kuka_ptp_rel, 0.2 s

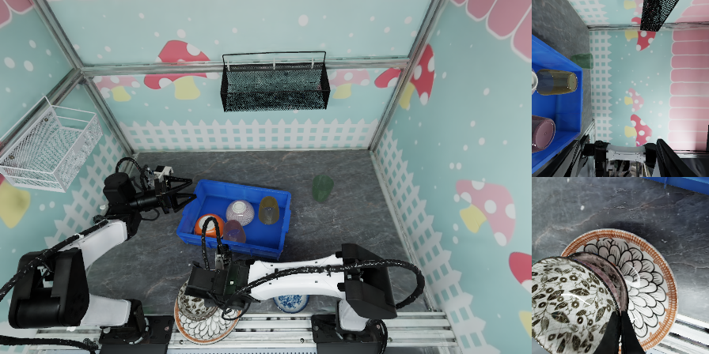R joints 83 94 68 -43 12 72, 80 59 118, 25 32 -92, 19 -94 -28, 3. L joints 2 82 40 34 73 -80, 333 157 255, 34 -94 -5, -2 -6 100, 68. Camera -129 -76 880, 63 0 -77, -1 -100 -1

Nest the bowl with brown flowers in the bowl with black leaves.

R: PTP_REL {A1 -0.03, A2 0.97, A3 0.24, A4 -0.16, A5 -0.04, A6 -0.03}
R: GRIP(0.0)
L: GRIP(67.9)
